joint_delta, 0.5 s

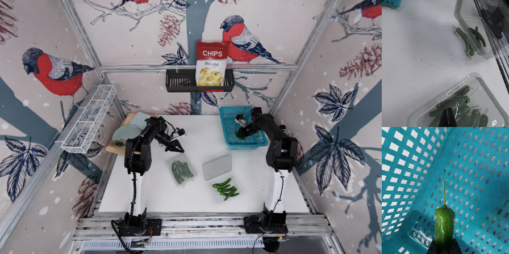R joints -3 131 113 -58 -22 -27, 499 -268 71, 23 38 -90, 46 -85 -24, 11. L joints -9 132 111 -90 57 86, 357 105 124, -33 -79 -52, -91 11 41, 0. Camera -107 60 898, 64 -1 -77, -2 -100 0

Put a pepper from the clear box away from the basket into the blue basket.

R501534429597479500511
